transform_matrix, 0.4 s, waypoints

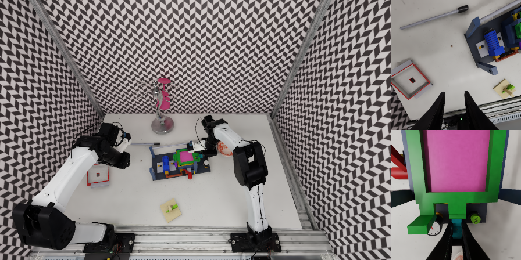R 394 -104 56, -2 26 -96, 99 16 3, 16. L 286 264 167, 25 -6 -97, -26 -97 0, 34. Camera -107 -60 880, 63 0 -77, 0 -100 -1
right matrix: -0.163 0.986 -0.017 0.394 0.951 0.162 0.262 -0.104 0.261 0.026 -0.965 0.056; gripper: 0.016
left matrix: 0.934 -0.258 0.246 0.286 -0.250 -0.966 -0.064 0.264 0.254 -0.002 -0.967 0.167; gripper: 0.034

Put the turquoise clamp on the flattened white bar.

right matrix: -0.155 0.987 -0.029 0.394 0.954 0.158 0.254 -0.104 0.256 0.012 -0.967 0.048; gripper: 0.000
left matrix: 0.934 -0.258 0.247 0.286 -0.250 -0.966 -0.065 0.264 0.255 -0.001 -0.967 0.167
